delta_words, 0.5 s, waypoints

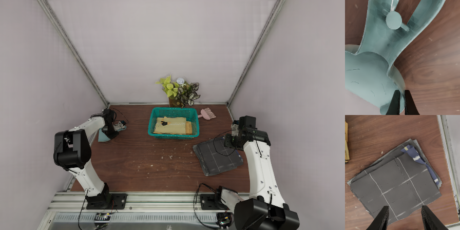R 319 619 306, 9 93 35, 97 0 -26, 45. L -451 755 439, -24 97 10, 75 25 -61, 4. Camera 798, -1 76 65, 100 1 0

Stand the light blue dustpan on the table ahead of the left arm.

R tipaway 0 open 1 L right 29 up 24 near 64 tipaway 4 cw 46 tipright 2 close 4
